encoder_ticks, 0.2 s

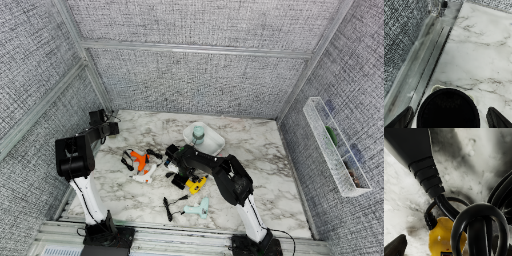R joints 50 126 95 -58 0 -13, 269 11 20, -1 -1 -100, 89 -46 0, 88. L joints 19 122 84 -8 0 0, 527 480 75, 66 22 -72, 32 -95 0, 79. Camera -111 -30 879, 65 2 -76, 6 -100 2
2613,3485,3126,1386,2043,1900,88,2262,3435,3003,1956,2049,2048,79

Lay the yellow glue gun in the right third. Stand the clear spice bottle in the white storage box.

2611,3484,3114,1396,2045,1903,48,2263,3462,3023,1961,2050,2049,40
